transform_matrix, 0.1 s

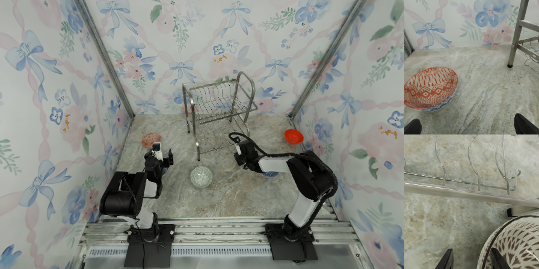R 403 -143 43, 71 5 -71, 35 -90 28, 37. L 370 300 118, 98 3 -22, 3 -100 -4, 93. Camera -125 87 877, 63 -1 -78, -1 -100 1
right matrix: 0.617 0.347 0.706 0.403 0.441 -0.896 0.055 -0.143 0.651 0.278 -0.706 0.043; gripper: 0.037
left matrix: 0.219 0.027 0.975 0.370 -0.030 -0.999 0.034 0.300 0.975 -0.037 -0.218 0.118; gripper: 0.093

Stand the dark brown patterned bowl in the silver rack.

right matrix: 0.613 0.326 0.719 0.408 0.424 -0.904 0.048 -0.147 0.666 0.275 -0.693 0.045; gripper: 0.000
